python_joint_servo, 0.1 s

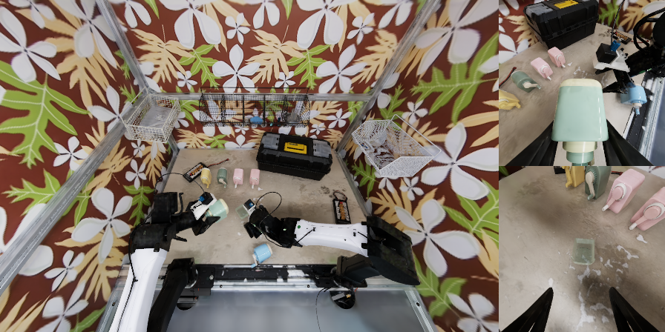R joints 65 93 51 -6 17 18, 212 50 87, 51 45 -73, 66 -75 0, 76. L joints 3 42 44 -55 42 41, 192 201 209, 47 -65 -60, -81 -59 1, 54. Camera -44 63 795, 63 0 -78, 0 -100 0
right.servo_j([1.133, 1.624, 0.887, -0.109, 0.299, 0.317])
right.gripper.move(0.076)
left.servo_j([0.060, 0.728, 0.766, -0.955, 0.740, 0.719])
left.gripper.move(0.054)

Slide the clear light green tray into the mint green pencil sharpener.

right.servo_j([1.153, 1.679, 0.935, -0.112, 0.377, 0.392])
left.servo_j([0.073, 0.723, 0.779, -0.953, 0.790, 0.729])
left.gripper.move(0.013)
